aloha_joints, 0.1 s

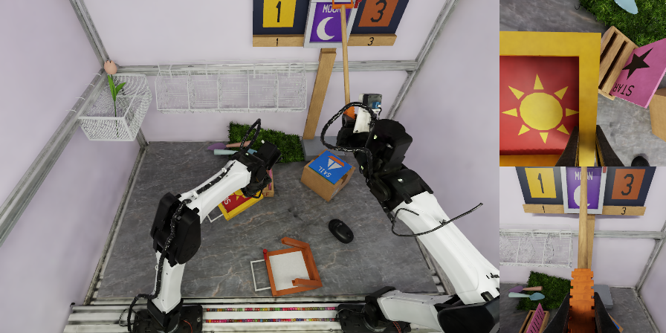R joints 23 72 78 -9 20 1, 405 -211 441, 100 2 -7, 2 -100 1, 21. L joints -44 114 104 -59 -16 -68, 388 45 153, 41 -1 -91, 48 -85 22, 16. Camera -117 64 877, 63 -1 -77, -1 -100 0
[-0.765, 1.987, 1.818, -1.036, -0.271, -1.194, 0.17, 0.393, 1.258, 1.363, -0.164, 0.344, 0.011, 0.23]

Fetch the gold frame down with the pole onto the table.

[-0.773, 2.069, 1.909, -1.212, -0.253, -1.452, 0.00, 0.393, 1.258, 1.363, -0.164, 0.344, 0.011, 0.00]
